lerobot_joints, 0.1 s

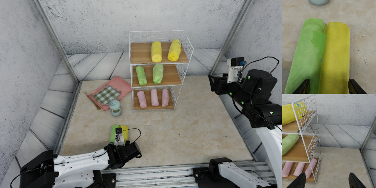R joints 4 56 78 -38 0 0, 309 -285 418, 96 7 -27, 7 -100 0, 63. L joints -67 63 24 -35 -42 -64, 177 181 55, 70 7 -71, 6 -100 -4, 54. Camera -117 77 830, 64 -3 -76, -6 -100 0
{"right_j1.pos": 4.2, "right_j2.pos": 55.7, "right_j3.pos": 77.5, "right_j4.pos": -37.6, "right_j5.pos": 0.0, "right_j6.pos": -0.2, "right_grip.pos": 68, "left_j1.pos": -67.0, "left_j2.pos": 63.3, "left_j3.pos": 24.1, "left_j4.pos": -35.1, "left_j5.pos": -42.2, "left_j6.pos": -63.7, "left_grip.pos": 58}

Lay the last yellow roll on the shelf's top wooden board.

{"right_j1.pos": 4.2, "right_j2.pos": 55.7, "right_j3.pos": 77.5, "right_j4.pos": -37.6, "right_j5.pos": 0.0, "right_j6.pos": -0.2, "right_grip.pos": 67, "left_j1.pos": -68.9, "left_j2.pos": 73.3, "left_j3.pos": 23.2, "left_j4.pos": -25.8, "left_j5.pos": -44.8, "left_j6.pos": -69.7, "left_grip.pos": 58}
